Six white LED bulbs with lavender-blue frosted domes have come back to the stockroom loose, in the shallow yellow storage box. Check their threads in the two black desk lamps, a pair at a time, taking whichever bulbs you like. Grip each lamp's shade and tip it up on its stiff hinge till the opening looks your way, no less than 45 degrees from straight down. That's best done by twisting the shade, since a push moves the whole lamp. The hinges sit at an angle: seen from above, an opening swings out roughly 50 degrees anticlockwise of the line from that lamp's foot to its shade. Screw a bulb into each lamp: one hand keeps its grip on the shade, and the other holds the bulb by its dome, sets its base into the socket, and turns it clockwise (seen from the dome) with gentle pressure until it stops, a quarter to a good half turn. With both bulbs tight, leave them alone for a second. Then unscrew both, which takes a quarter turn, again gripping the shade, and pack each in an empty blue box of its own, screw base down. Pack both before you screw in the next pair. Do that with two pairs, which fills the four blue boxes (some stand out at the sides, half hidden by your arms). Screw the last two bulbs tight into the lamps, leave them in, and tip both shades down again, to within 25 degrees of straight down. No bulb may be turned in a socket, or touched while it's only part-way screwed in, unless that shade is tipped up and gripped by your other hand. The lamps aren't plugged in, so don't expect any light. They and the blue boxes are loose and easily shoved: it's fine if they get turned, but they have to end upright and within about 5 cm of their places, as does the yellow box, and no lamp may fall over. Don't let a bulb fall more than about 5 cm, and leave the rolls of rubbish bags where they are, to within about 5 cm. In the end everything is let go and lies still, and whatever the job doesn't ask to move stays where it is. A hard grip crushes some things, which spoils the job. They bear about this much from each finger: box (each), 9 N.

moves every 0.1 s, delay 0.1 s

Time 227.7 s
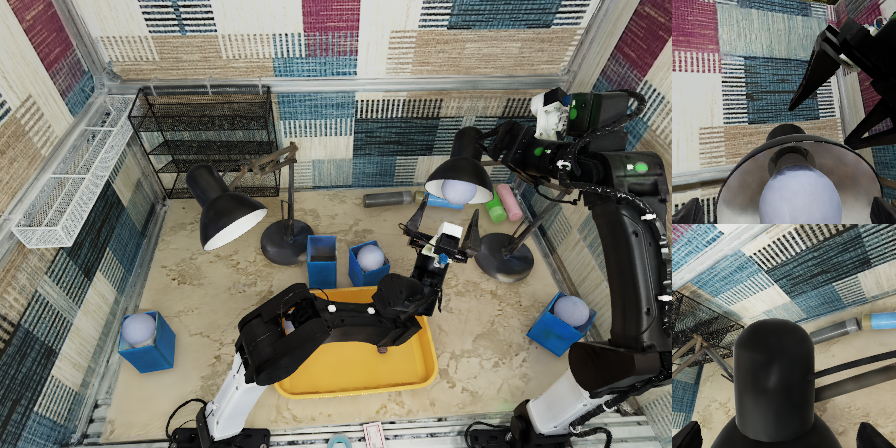C549 R575616393461548578582557506079 L556625369532442575594512469086

R500490506505500502500 L506519508496491509500
R500490505505500502500 L508520509496493510500
R500491505505501501500 L510522509496494510500
R500494504503501501500 L510522508496495510500
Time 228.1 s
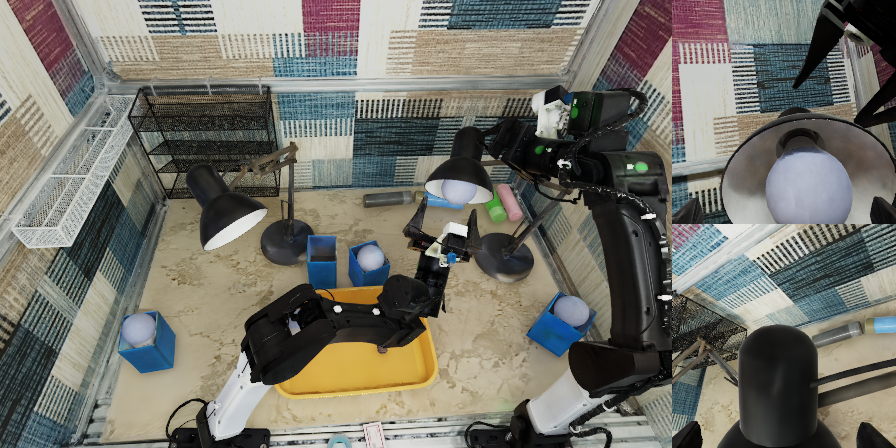C549 R575614394460545580581558508079 L556628372529445579596516476086

R500497502 L510521507496495509500
L509519507496495509500
L509517508497496509500
L509516508497496509500
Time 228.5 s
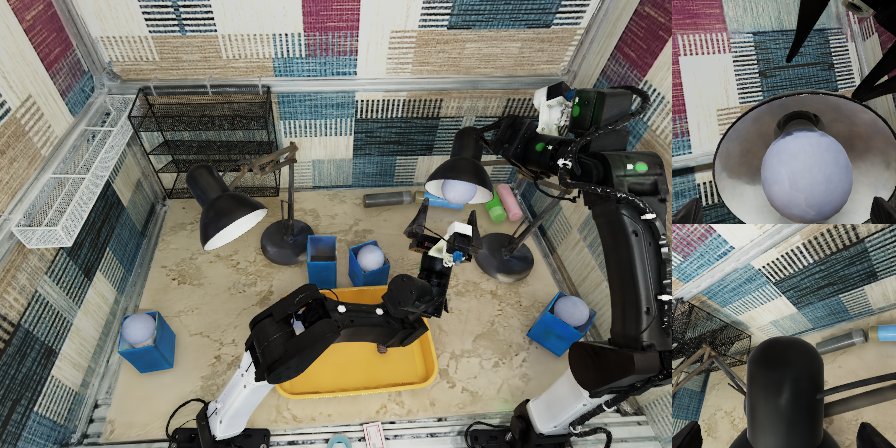C549 R575612395460544581581558508079 L557630374527449581596519480086

L508515507497497508500
L507514506498498507500
R501502500 L506513504498499506500
L505512504499499505500
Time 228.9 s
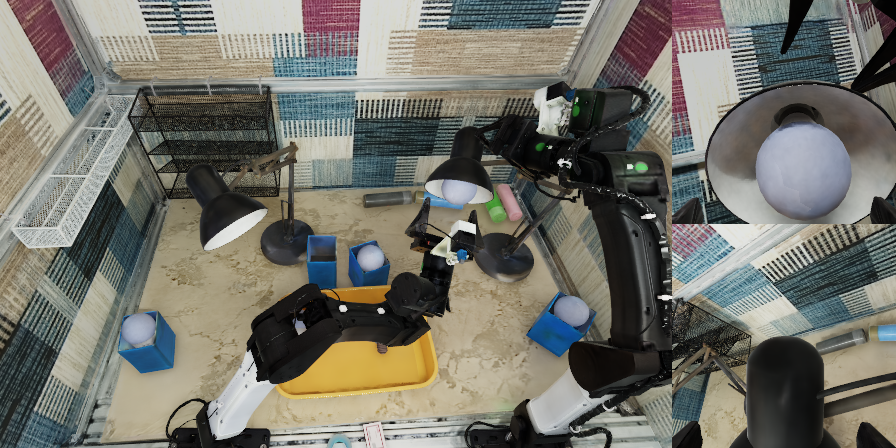C549 R575612395460544581581558508079 L558631374527450582596521481086

L505512503499499505500
L505512503499499505500
L504510503499500504500
L503507502
